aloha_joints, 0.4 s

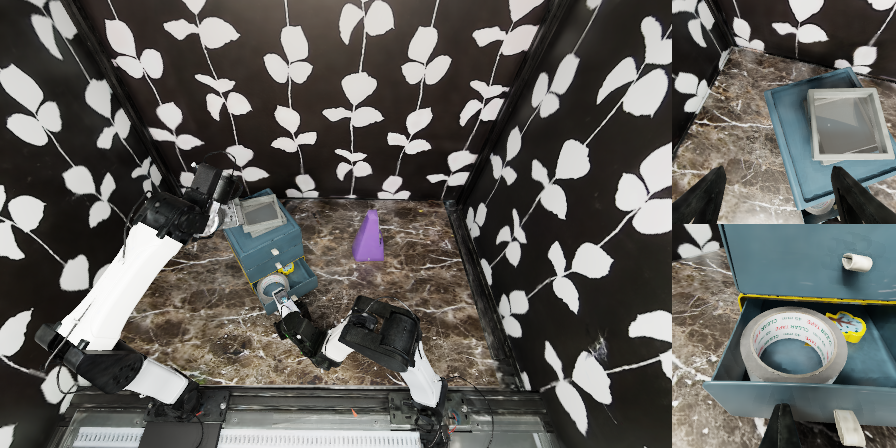R joints 67 118 44 49 27 12, 258 97 48, 74 55 -38, 59 -81 -1, 0. L joints -26 88 106 -71 -32 -33, 355 227 356, 69 23 -69, 31 -95 -2, 79. Camera -124 -57 904, 64 -1 -77, 1 -100 2
[-0.454, 1.529, 1.858, -1.247, -0.563, -0.578, 0.83, 1.170, 2.052, 0.767, 0.849, 0.478, 0.209, 0.00]

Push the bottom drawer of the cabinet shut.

[-0.454, 1.529, 1.858, -1.247, -0.563, -0.578, 0.84, 1.063, 2.206, 1.055, 0.715, 0.418, 0.153, 0.00]
